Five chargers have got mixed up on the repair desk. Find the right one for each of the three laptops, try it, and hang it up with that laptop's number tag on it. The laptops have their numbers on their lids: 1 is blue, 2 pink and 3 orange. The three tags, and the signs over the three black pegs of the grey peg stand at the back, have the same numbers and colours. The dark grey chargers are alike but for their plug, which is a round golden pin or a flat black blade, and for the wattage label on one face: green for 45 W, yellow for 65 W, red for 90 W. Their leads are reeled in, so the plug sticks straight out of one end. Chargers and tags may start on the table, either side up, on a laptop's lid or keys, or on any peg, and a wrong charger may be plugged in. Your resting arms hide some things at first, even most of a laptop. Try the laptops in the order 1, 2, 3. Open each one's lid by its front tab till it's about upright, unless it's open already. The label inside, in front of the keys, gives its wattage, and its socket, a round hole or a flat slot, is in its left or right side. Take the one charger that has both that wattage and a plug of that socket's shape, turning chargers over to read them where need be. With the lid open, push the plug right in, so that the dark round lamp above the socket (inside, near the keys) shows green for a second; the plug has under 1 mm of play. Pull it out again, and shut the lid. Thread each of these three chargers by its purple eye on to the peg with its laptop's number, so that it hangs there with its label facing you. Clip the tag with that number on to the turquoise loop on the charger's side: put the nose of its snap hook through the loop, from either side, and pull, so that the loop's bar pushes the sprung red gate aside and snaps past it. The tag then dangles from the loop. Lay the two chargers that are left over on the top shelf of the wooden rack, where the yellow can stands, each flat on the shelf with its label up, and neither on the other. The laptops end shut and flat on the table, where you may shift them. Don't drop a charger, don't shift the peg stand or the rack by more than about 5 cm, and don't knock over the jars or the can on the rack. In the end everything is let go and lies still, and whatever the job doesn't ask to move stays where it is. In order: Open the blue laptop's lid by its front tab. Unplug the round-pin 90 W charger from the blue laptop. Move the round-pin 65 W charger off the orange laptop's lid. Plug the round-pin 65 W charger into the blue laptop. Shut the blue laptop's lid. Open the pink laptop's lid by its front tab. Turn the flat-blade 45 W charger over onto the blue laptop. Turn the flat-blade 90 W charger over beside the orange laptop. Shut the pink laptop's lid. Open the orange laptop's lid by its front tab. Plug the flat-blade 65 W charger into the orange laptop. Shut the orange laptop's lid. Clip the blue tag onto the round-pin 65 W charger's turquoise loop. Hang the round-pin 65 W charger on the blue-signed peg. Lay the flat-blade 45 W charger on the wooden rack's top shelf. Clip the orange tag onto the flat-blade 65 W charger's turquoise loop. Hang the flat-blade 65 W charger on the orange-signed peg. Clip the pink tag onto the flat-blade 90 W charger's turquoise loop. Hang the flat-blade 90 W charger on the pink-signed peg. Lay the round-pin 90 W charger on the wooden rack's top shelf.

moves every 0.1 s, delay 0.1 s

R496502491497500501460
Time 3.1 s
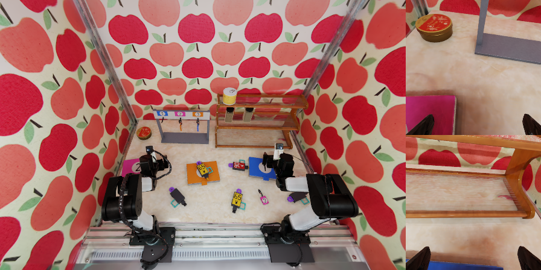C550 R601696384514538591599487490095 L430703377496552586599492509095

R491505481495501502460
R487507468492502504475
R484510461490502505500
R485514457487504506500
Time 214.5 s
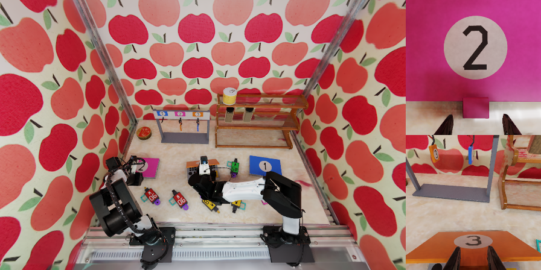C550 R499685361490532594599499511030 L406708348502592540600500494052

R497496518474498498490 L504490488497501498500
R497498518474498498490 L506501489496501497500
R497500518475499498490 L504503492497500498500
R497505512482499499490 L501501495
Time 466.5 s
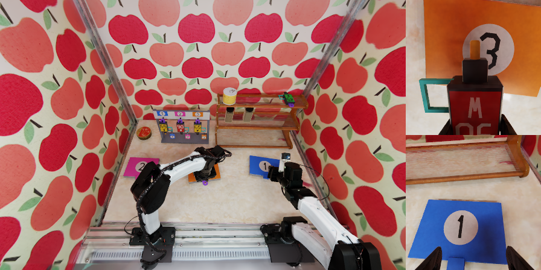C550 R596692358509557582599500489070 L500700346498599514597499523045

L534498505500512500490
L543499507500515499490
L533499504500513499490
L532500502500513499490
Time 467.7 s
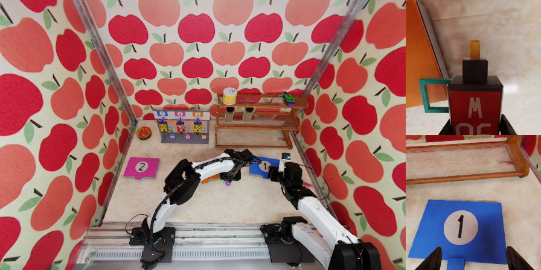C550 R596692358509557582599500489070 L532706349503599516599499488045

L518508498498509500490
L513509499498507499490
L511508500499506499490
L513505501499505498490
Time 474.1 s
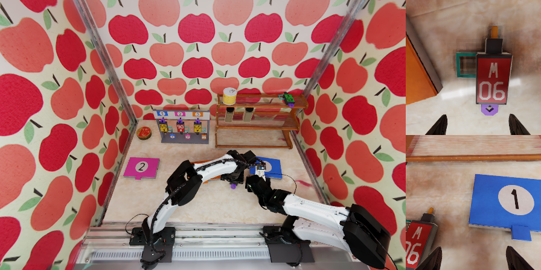C550 R566700348507558581600498493070 L533705346504599513598499480065

R475497490507512501500 L456469503501485495500
R476500489506512500500 L457469502502486495500
R476501489506511499500 L458469502502486494500
R489499493506510498500 L472476501502490495500
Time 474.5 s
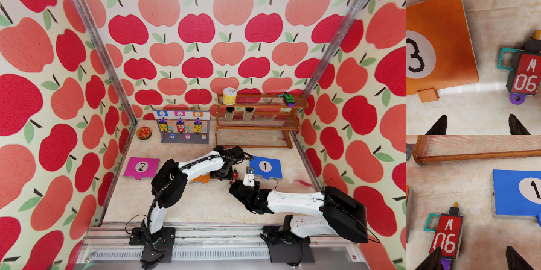C550 R553701344509556583599500489070 L518698347503599513600498493065

R492504493506509498500 L471478500501489495500
R492509492506508497500 L468479499501489495500
R482515490505506496500 L459477498500487495500
R489510493505505497500 L469477500501490495500
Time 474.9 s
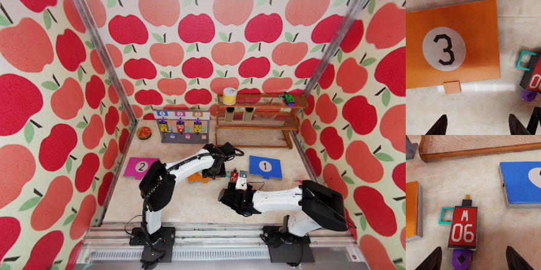C550 R544705341513554583599500484070 L507693347504599514600496504065

R496505496505505498500 L470476499502490495500
R501503498506505497500 L468479497501490496500
R497506497505503496500 L458479496500487496500
R500505498505502495500 L468481497500490496500
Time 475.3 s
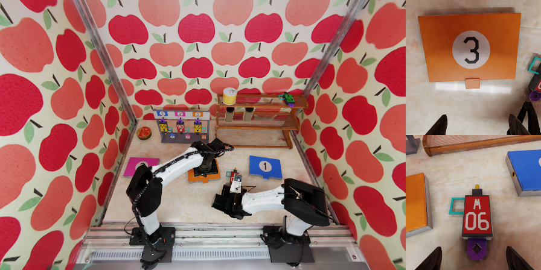C550 R539709339515554583598503481070 L497687347505599515599493513065

R505500499504502495500 L469480496500490496500
R507496501504502495500 L468481495500490496500
R507495501504502495500 L459480495500488496500
R508496501504501494500 L468483495500490496500
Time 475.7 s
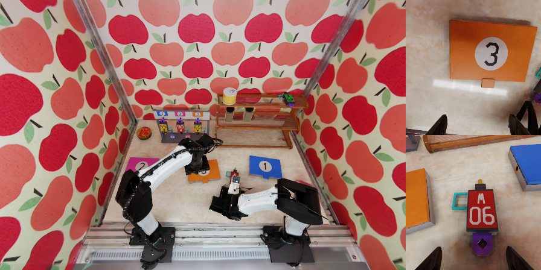C550 R538710339515554583598505480070 L487682347505599516597491523065

R509496501504501493500 L469481494501491496500
R508497500503500494500 L468482493500491496500
R506498500502500496500 L459480494500489496500
R503499500 L469484494500492497500
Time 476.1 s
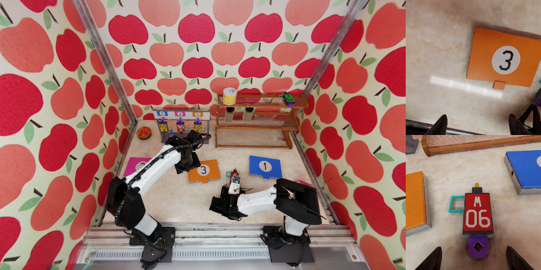C550 R540709339518551584598501479070 L478678347506598517594489532065

L472485493500494497500
L474486493500495497500
L472484494500494497500
L474483495502494497500
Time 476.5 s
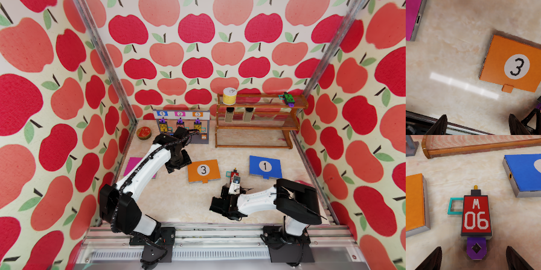C550 R540709339518550585598500479070 L469675347506598516590488541065

L481483495502496497500
L489485497503498497500
L491485498503499497500
L492486498504499496500
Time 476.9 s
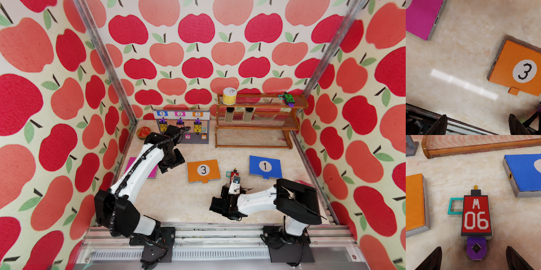C550 R540709339518550585598500479070 L462673346505599515588489546065

L490485499504498496500
L491485499504498497500
L492485499504498497500
L493485500504498497500
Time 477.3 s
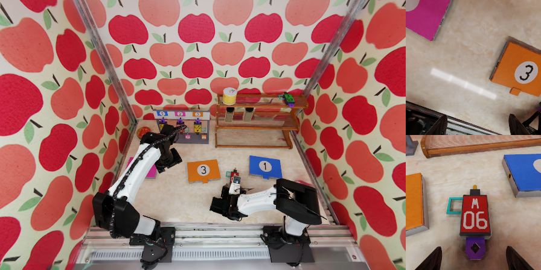C550 R541709339518550585598500479070 L460672345506599515587488548065

L493486499504498497500
L496487499504499497500
L498488499505500497500
L499489499505500497500
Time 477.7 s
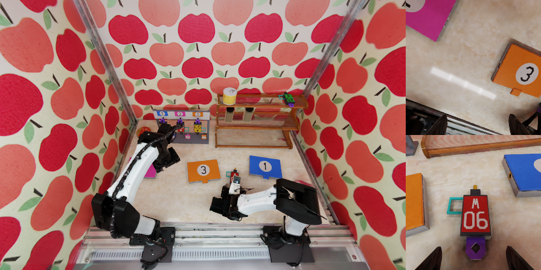C550 R540709339518550585598500479070 L458671345506599514586488549065

L500489500505500498500
L500489500505499498500
L500490500504499498500
L500491501504499498500
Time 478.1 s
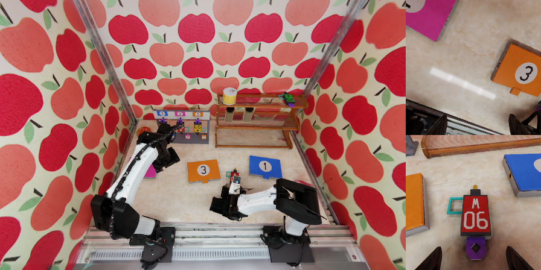C550 R540709339518550585598500479070 L458670345506598516586486549065

L500494501503499498500
L500497501
hold
hold
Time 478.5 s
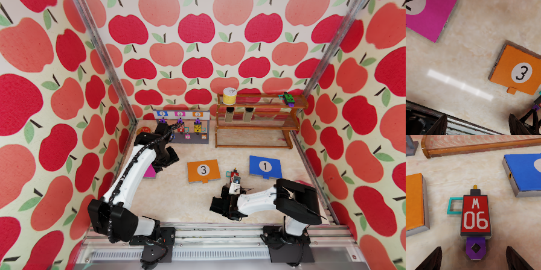C550 R540709339518550585598500479070 L458668345508598519586484549065

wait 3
R503505508
R505509516
R505508515
R503508518
